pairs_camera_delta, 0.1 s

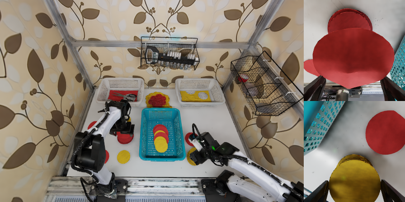R 262 309 815, -20 37 91, 84 -42 35, 81. L -171 203 840, 0 71 70, 100 2 -2, 88. Camera 900, 0 -62 -79

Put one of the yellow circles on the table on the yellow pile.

R: position x=+2 y=+5 z=+0 rotation rx=+2.5 ry=+1.9 rz=+3.7 grip=-4 | L: position x=-6 y=+15 z=+35 rotation rx=-0.9 ry=+1.3 rz=+1.6 grip=-3
